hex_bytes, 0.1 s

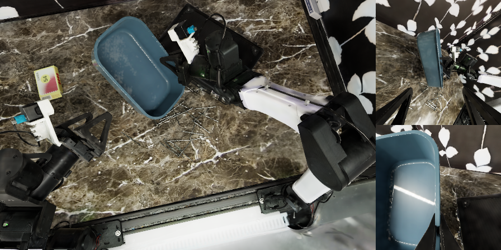R -56 611 302, -88 33 33, 45 37 81, 5. L -197 517 116, 49 29 82, 70 -69 -17, 92. Camera 747, 1 98 19, 100 -1 0

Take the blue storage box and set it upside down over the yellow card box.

7F780B7F280E80A7FCFFF7EF80D80A7F97FB7FE004
